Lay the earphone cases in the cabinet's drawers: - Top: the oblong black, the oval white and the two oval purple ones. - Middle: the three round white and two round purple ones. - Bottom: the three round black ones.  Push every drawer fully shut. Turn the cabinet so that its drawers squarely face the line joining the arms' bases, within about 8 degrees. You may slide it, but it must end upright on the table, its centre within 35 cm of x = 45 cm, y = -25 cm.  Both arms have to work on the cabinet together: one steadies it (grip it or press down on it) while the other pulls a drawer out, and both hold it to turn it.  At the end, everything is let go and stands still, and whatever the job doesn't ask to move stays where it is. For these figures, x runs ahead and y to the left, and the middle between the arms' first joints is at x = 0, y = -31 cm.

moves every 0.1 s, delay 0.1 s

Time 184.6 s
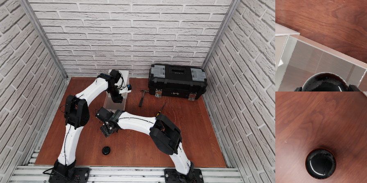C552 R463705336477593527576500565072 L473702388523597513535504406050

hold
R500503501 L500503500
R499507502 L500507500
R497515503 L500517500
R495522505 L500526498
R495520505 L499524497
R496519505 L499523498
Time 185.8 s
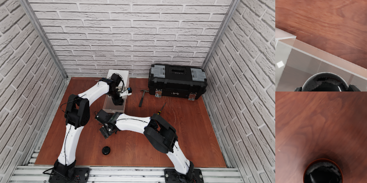C552 R461713337477594527576499565072 L474711389524596515535506407050

R501514502 L498515496
R502516502 L498516495
R502516502 L497516495
R503515502 L498514495
R502513502 L497512495
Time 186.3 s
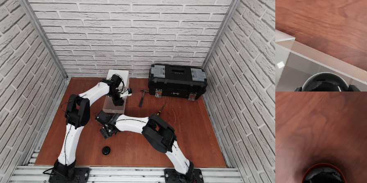C552 R460716337477593527576499565072 L474713389524596515535506407050

R503511502 L497511495
R503509502 L497511495
R503508502 L497511494
R503508502 L497510495
R503508502 L498506496
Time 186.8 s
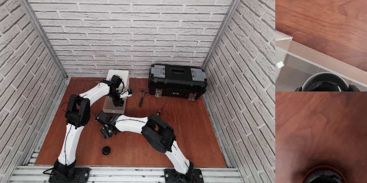C552 R460717337477593527576500565072 L474715388523596514535505406050

R503507501 L499502499
R503505501
hold
hold
hold
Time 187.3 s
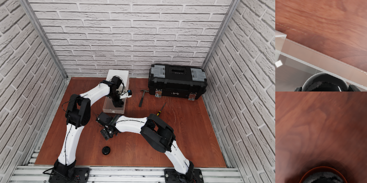C552 R461719337477593527576499565072 L474716388523596513535504406050

hold
hold
hold
R500499500500500500493 L500499501501500500514
R500500500500500500493 L500499501501500500511
R500500500500500500486 L500499500501501500508
